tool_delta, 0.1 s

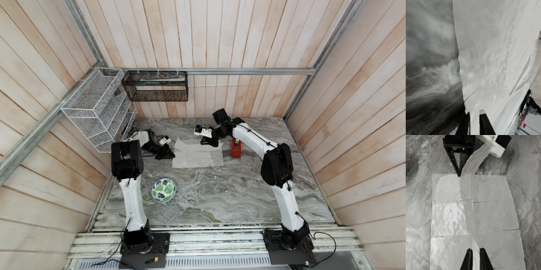R -1 674 495, -69 72 7, 6 -5 100, 9. L -181 783 471, 74 67 -2, 67 -74 -1, 9. Camera 800, 0 78 63, 100 0 0

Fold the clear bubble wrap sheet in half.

R513544503492512489499 L491507460502500501501
